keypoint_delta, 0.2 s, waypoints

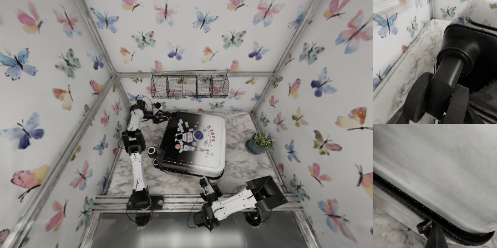R 125 778 206, -5 38 92, 88 -42 22, 0. L -162 712 644, 90 38 23, 26 -2 -97, 61. Camera 897, 0 78 63, 100 0 0

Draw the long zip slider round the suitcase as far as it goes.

R468508506481485502484492502 L501500500490500532510500460
